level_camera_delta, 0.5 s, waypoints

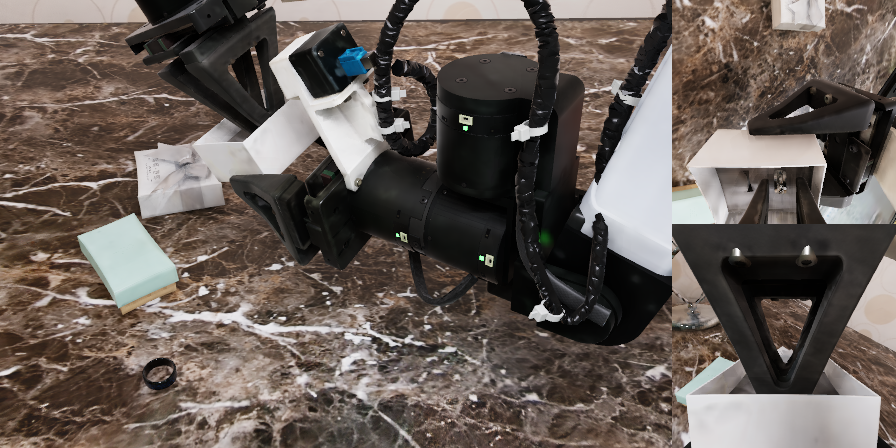R -44 287 414, -78 11 62, 59 -20 78, 70. L -54 251 414, 47 87 -16, 63 -46 -63, 19. Camera 397, 0 65 76, 100 1 0

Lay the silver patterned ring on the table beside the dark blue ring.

R500500500500500500496 L499503499499499500494
